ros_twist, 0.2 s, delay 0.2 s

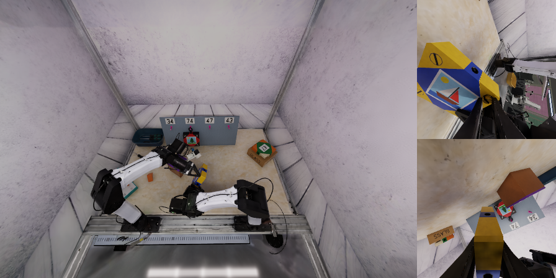R 174 9 131, 85 0 -53, 29 84 46, 30. L 203 -6 203, -27 -78 -57, -44 -43 79, 14. Camera -142 -67 893, 66 0 -75, 0 -100 0

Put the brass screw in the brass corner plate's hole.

right_twist: {linear: {x: 0.003, y: 0.000, z: 0.000}, angular: {x: 0.00, y: 0.00, z: 0.00}}
right_gripper: {position: 0.000}
left_twist: {linear: {x: -0.001, y: 0.001, z: -0.002}, angular: {x: 0.01, y: -0.02, z: 0.00}}
left_gripper: {position: 0.000}
